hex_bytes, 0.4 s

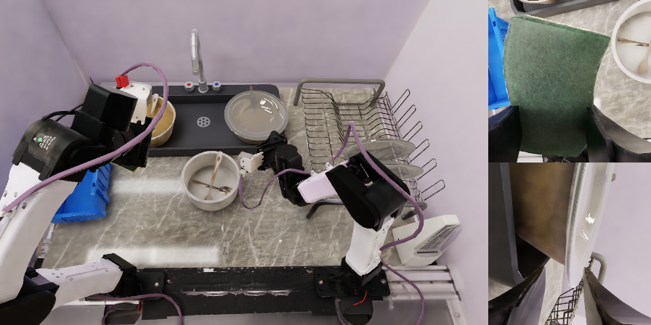R 106 763 549, -39 29 87, -10 -96 28, 37. L -238 529 354, -7 71 70, 97 23 -13, 53. Camera 860, 2 86 52, 100 -2 0

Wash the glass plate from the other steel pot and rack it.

81081E84B8008008008B7800800800800800800A33
